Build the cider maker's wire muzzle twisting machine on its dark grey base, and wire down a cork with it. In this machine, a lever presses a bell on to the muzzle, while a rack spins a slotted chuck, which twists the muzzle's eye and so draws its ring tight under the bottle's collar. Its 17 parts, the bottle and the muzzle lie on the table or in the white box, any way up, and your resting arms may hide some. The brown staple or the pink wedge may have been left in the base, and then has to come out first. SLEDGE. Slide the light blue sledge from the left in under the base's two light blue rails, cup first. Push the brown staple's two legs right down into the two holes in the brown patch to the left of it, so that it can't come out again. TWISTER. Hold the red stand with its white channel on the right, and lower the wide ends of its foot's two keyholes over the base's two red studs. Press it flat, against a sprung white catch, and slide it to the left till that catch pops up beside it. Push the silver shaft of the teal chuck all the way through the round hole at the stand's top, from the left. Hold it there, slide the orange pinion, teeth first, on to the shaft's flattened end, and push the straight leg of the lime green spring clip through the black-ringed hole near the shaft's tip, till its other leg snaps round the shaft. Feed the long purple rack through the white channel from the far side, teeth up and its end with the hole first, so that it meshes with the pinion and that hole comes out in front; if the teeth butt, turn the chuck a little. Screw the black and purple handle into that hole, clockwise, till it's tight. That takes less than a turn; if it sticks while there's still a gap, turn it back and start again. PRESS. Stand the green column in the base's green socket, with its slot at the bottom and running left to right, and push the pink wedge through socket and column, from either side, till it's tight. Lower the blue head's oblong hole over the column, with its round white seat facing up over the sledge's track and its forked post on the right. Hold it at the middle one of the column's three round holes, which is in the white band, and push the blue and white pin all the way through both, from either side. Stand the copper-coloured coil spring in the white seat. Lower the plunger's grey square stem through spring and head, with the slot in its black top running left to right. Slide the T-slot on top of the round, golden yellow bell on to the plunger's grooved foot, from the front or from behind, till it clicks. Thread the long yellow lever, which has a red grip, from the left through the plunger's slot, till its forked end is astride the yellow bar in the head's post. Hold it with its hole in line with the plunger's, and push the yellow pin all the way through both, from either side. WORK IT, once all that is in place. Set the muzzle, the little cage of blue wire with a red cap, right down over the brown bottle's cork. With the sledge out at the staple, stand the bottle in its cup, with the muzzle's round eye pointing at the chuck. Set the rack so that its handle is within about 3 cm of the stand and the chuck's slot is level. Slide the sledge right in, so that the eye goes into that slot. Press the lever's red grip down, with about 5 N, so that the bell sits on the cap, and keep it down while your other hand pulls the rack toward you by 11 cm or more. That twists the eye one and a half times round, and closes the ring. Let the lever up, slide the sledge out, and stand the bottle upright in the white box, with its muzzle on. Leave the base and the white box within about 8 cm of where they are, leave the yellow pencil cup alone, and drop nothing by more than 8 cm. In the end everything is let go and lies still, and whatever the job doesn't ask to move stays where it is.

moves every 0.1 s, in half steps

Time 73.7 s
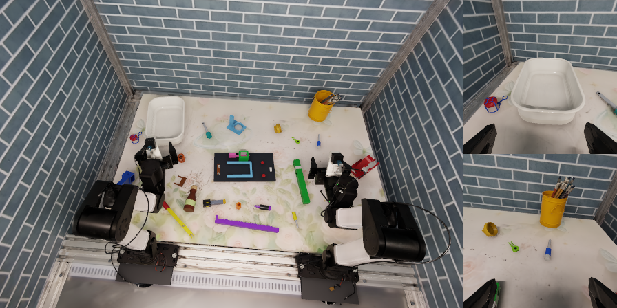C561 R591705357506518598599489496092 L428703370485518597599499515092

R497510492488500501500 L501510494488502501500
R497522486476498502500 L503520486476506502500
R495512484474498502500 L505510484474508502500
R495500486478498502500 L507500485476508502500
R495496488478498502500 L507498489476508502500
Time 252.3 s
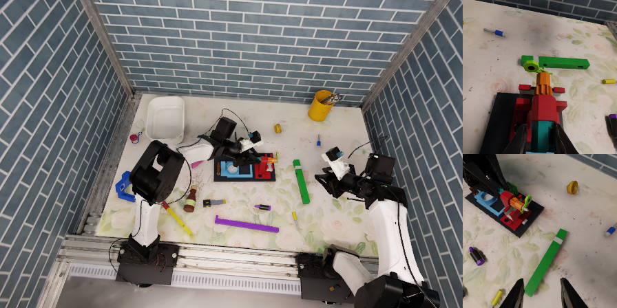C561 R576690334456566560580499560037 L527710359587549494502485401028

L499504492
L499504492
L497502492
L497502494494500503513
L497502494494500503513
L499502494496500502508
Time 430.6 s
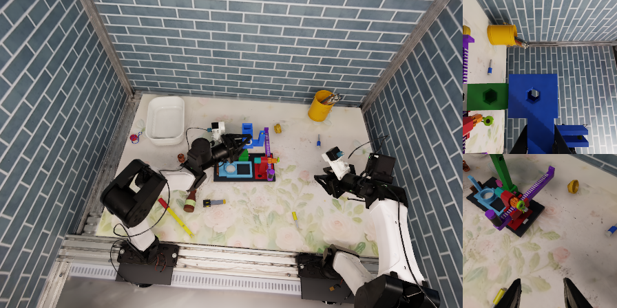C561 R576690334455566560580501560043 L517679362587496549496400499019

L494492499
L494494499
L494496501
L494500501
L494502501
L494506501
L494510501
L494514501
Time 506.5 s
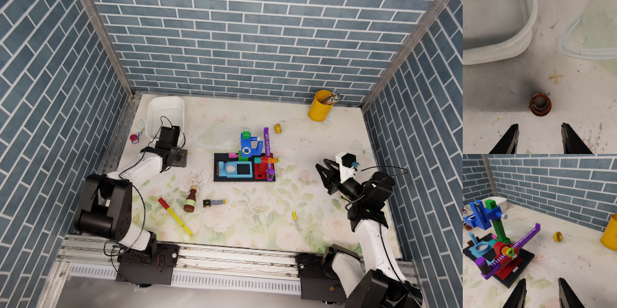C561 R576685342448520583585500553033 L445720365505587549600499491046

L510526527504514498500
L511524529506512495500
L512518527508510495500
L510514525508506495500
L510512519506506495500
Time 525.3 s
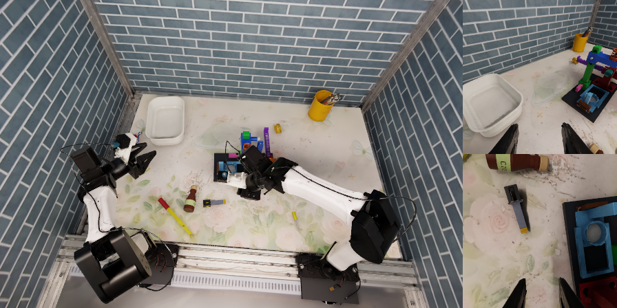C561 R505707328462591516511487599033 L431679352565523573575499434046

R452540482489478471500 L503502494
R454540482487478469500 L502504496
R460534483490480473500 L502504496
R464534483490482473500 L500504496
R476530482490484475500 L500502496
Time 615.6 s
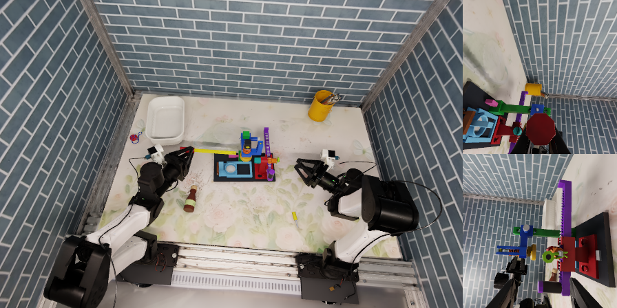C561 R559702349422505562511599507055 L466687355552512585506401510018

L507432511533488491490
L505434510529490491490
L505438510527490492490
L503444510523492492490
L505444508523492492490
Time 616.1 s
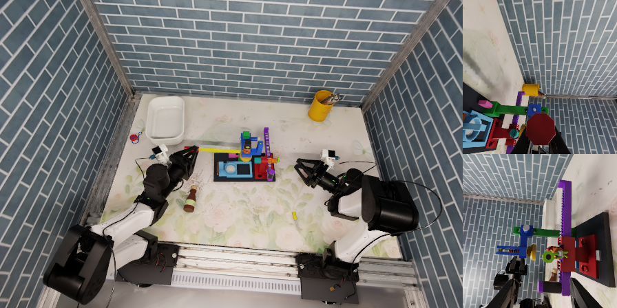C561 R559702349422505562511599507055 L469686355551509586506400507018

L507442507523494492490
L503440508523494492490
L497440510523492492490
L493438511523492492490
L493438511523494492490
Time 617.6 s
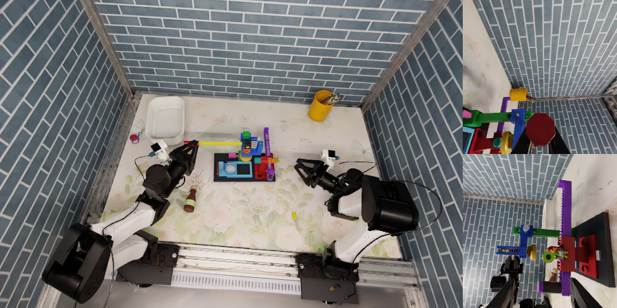C561 R559702349422505562511599507055 L470678357548498588502400496018

L502506500
L502506500
L502506500
L502506500
L502506502
L500506502
L500506502
L500508500
L500506500
L500506500
L500506500
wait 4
L502506500
L504508500
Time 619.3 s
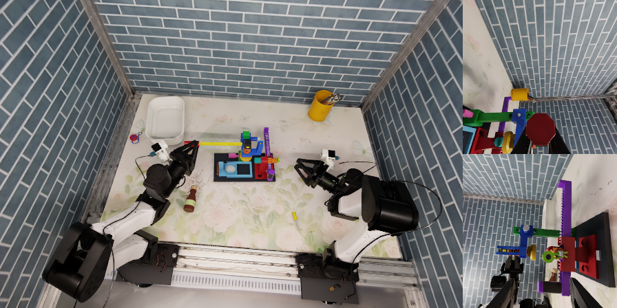C561 R559702349422505562511599507055 L470679357549499587503400497018

L508506499
L510500497
L504494500
L500492500
L498492500
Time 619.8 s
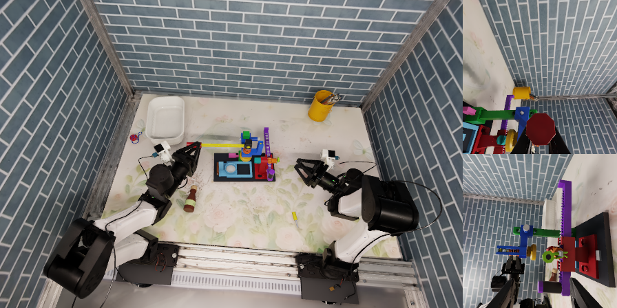C561 R559702349422505562511599507055 L472681357549500587503400499018

L498492500
L498492500
L498492500
L498492500
L498492500
L500494500
L500496500
hold
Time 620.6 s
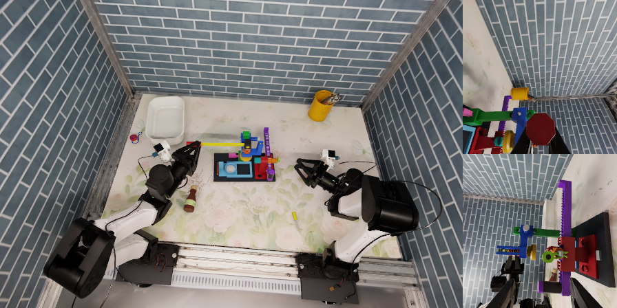C561 R559702349422505562511599507055 L472680357549498587502400497018

hold
hold
L500504500
L500504500
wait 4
L500502498
L502504498496498500490
L504502498
L506502497
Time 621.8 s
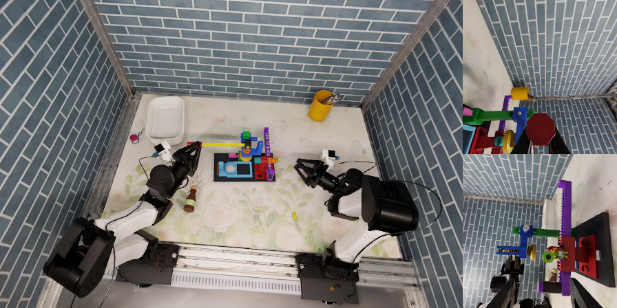C561 R559702349422505562511599507055 L472680356548499588503400497018

L506500501
L508498503500500498490
L506498503
L504496504
L504494502
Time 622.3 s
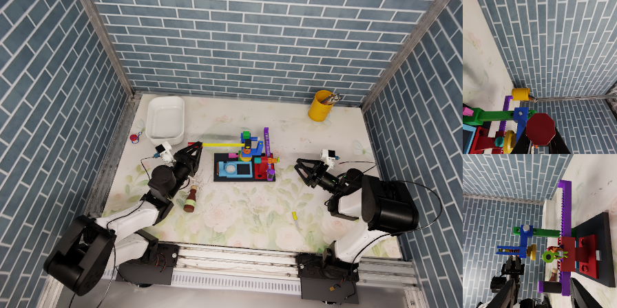C561 R559702349422505562511599507055 L473680356548499588503400498018

L504494502
L504494502
L504496502
L502496502
L502496502
L500496502
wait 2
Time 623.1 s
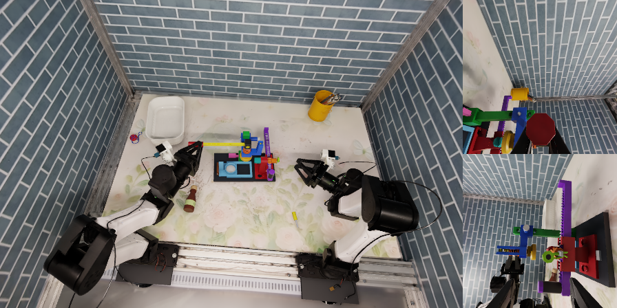C561 R559702349422505562511599507055 L473680357548499588502400498018

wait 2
L504496502
L512494503502498498490
L520496502
L524500502
L524496500
L524492500
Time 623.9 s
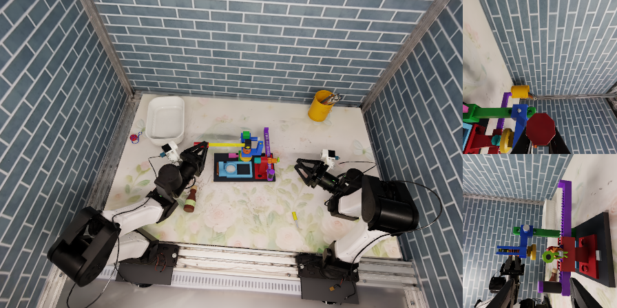C561 R559702349422505562511599507055 L479681357549500587502400499018

L522492500504498498490
L518492502
L514492501
L514492501
L514492499
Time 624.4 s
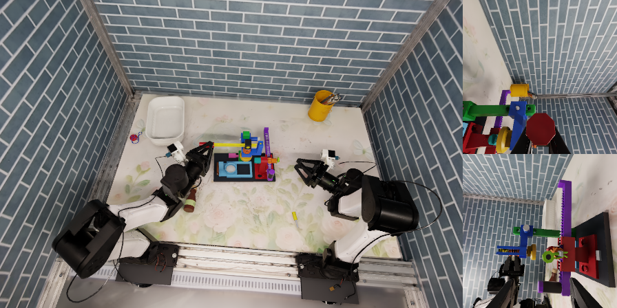C561 R559702349422505562511599507055 L483681357549500587502400499018

L516492499502498500490
L512492499
L506494499
hold
hold
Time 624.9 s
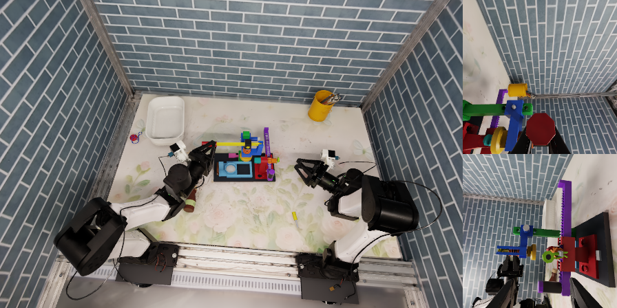C561 R559702349422505562511599507055 L485680357549499587501400498018

hold
hold
L502502500
L504500502
L506498501
L508496501
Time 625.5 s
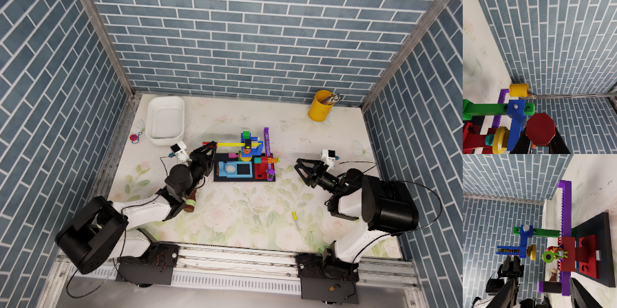C561 R559702349422505562511599507055 L486680357548500587502400499018

L510494501
L510496501
L510496501
L510496501
L510496499
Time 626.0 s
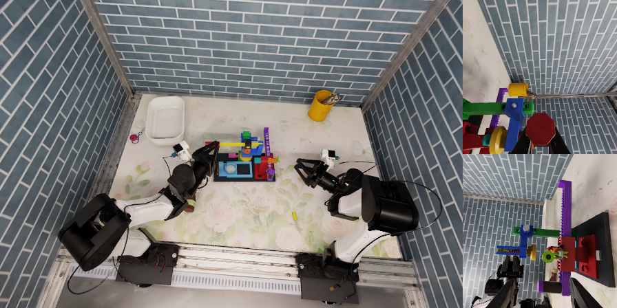C561 R559702349422505562511599507055 L488680357548499587501400499018

L510498499
L506498499
L504496502
hold
hold
R497512488496498496500
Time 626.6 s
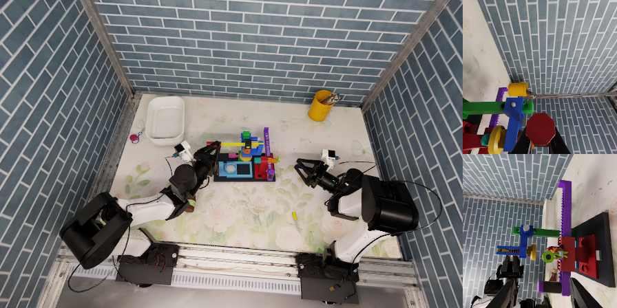C561 R559703349422505562512599507055 L489680357548499588501400499018

R494524478489494491500
R494524472487494489500
R495518470489492487500
R495520470489492489500
R495524468487490489500
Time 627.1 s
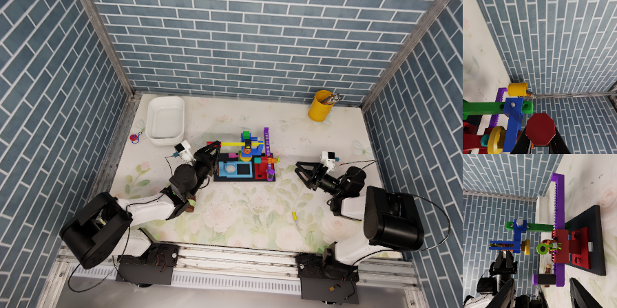C561 R559704346421513560518598503055 L489680357548499588502400498018

R493524468489490489500
R493518468489490489500
R493514470491490489500
R494510472493490489500
R496510474493490489500
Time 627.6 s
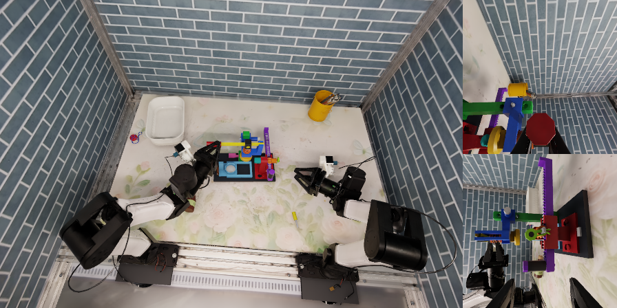C561 R558707340420522556526597499055 L489680357548499588502400498018

R496510474493490489500
R496508472493490489500
R495508470493490487500
R495508468491490487500
R497510468491490485500
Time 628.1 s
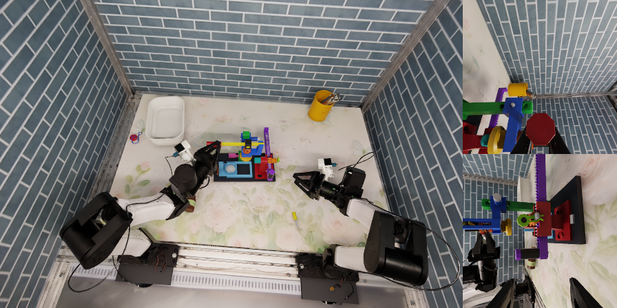C561 R558709336419530551533594497055 L489680357548499588502400498018

R495512464488490483500
R493514460488488481500
R492514457486488479500
R492516453486486477500
R495518448484484473500
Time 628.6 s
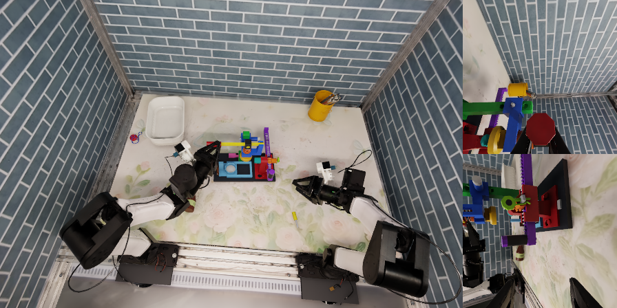C561 R558711330422544545545589493055 L489680357548499588502400498018

R495520444481482471500
R495522438477480466500
R496522434475478462500
R498522434474476458500
R505520437474476458500
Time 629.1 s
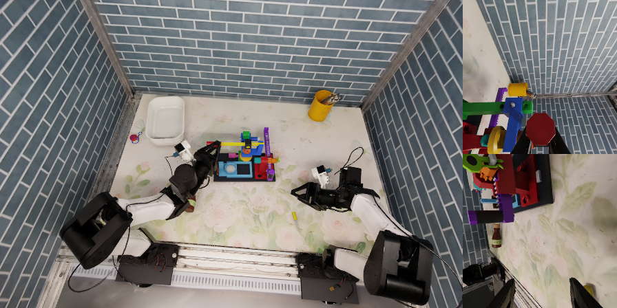C561 R558715321430564530565575490055 L489680357548499588502400498018

R507520441472478456500
R511518447472478456500
R512514453472478454500
R516512458472478454500
R517514460470480454500
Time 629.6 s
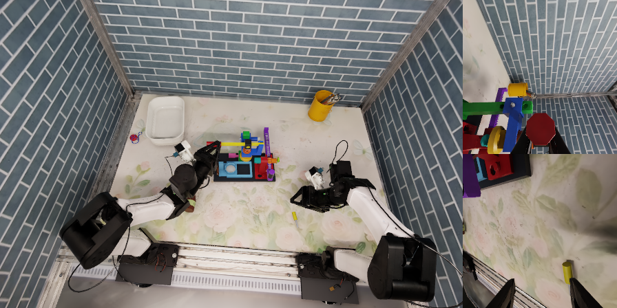C561 R560717316445583514583556493055 L489680357548499588502400498018

R519516462470480454500
R519514464470482454500
R519512468470482454500
R516508471470484456495
R512508473470484458495
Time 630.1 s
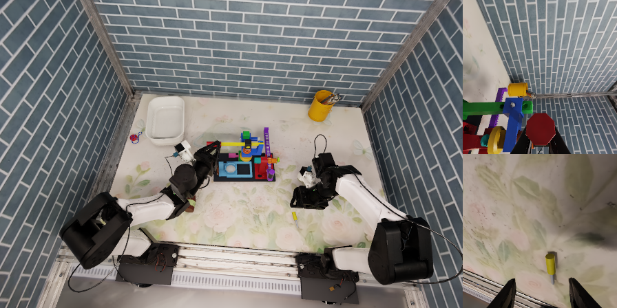C561 R562720314471596496596529502052 L489680357548499588502400498018

R508506477472486460490
R506504481472488460492
R507502483475488462490
R505502484475488462494
R506500481477490466493
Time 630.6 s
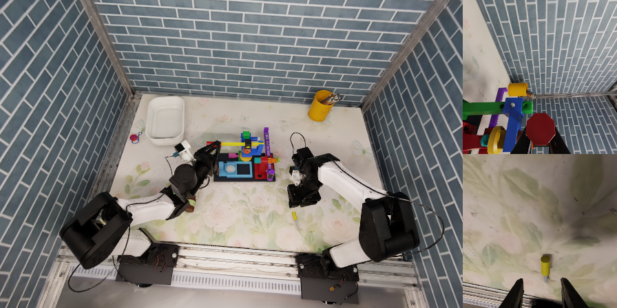C561 R560721315493598484599509511037 L489680357548499588502400498018

R504500482477490470495
R510496479482496477500
R512492479484500483500
R512490475487502489500
R510490477487502491500
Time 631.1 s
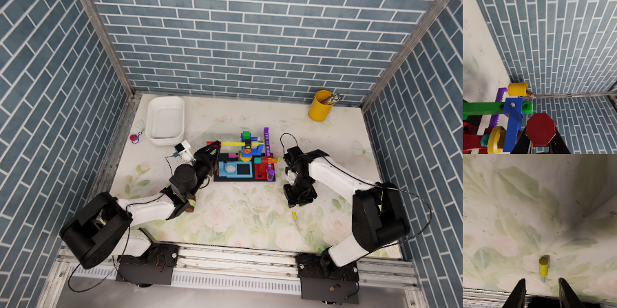C561 R560722315501598480599502514034 L489680357548499588502400498018

R508490477487502493500
R508490477487500493500
R506492479489500493500
R505496484492500495500
R503498488494500497500
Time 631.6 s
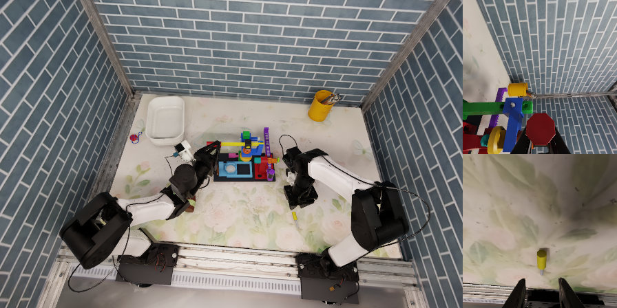C561 R561721313504597475599499514034 L489680357548499588502400498018

R501498494
hold
hold
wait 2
R496520504504500502500
R494536505506500503500
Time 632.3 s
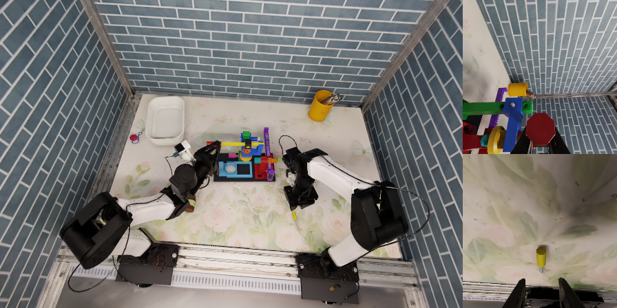C561 R561721313505597475599499514034 L489680357548499588502400498018

R494542505506502503500
R498544496
R498540496
R497536494
R498528496
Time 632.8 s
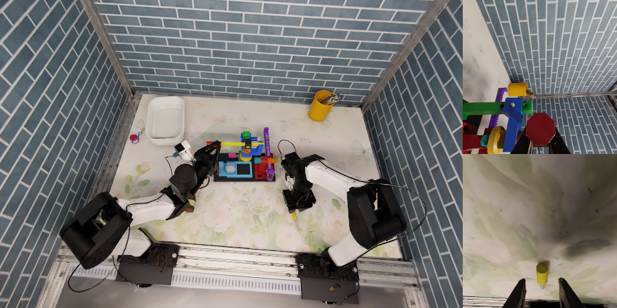C561 R561727312504597476599499514034 L489680357548499588502400498018

R499524494500500502500
R499522492
R503524486496500500500
R503524484
R501520488
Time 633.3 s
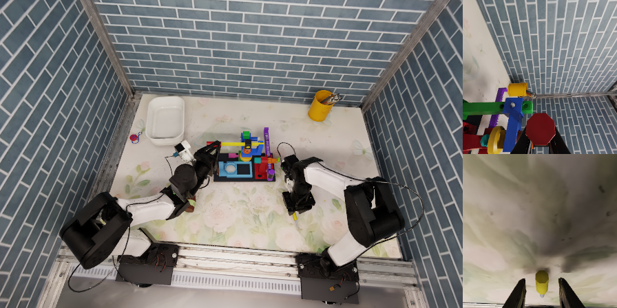C561 R562730310505597475599498514034 L489680357548499588502400498018

R499516492
R499512494
R499510494500500502485
R499510492498500502485
R499510492498500502492
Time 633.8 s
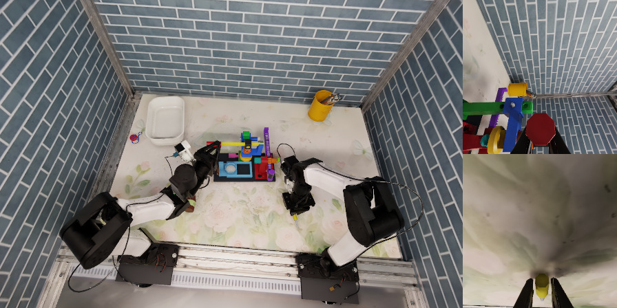C561 R562731310505597475599498514019 L489680357548499588502400498018

R499508494
R500504498
hold
R500500500500500502488
R500500500500500500488
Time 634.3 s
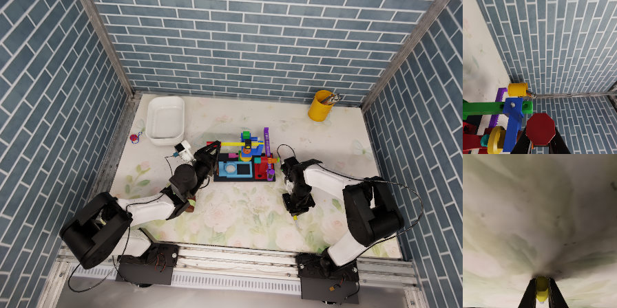C561 R562732310505597475599499514012 L489680357548499588502400498018

R500500498500500500494
R500500498500500500495
R500500498500500500495
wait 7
R503476494496500500490
R507452489494498499490
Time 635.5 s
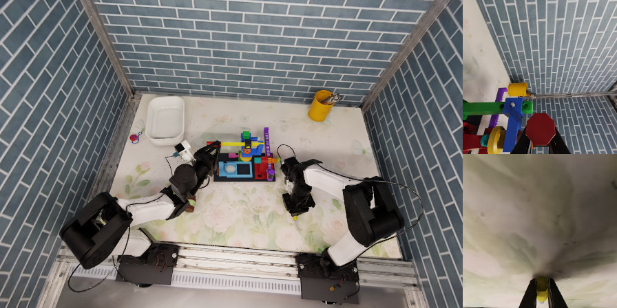C561 R562731309505596474599498514012 L489680357548499588502400498018

R507436491501490506490
R504422504511482513490
R503422508522474522490
R506428505527468528490
R512434499529464532490
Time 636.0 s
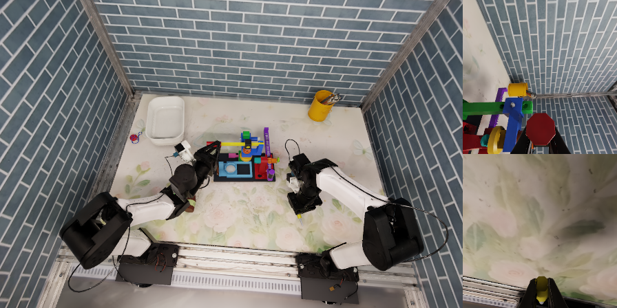C561 R562720309497599485596507525012 L489680357548499588502400498018

R515442489527460532490
R511444485527460532490
R507442485527458532490
R499438490529460532490
R493434493531460531490
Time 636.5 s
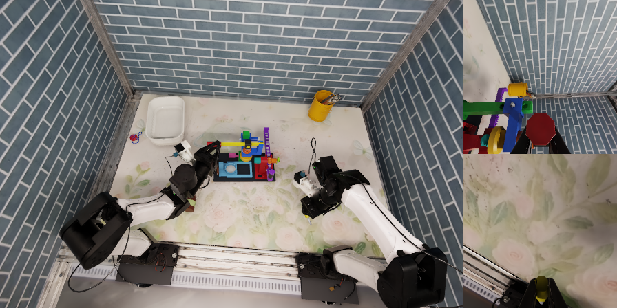C561 R565710307480598501587518547012 L489680357548499588502400498018

R484430495533462529490
R476422498533462529490
R464414507534464527490
R457404516536468525490
R450398522538472523490
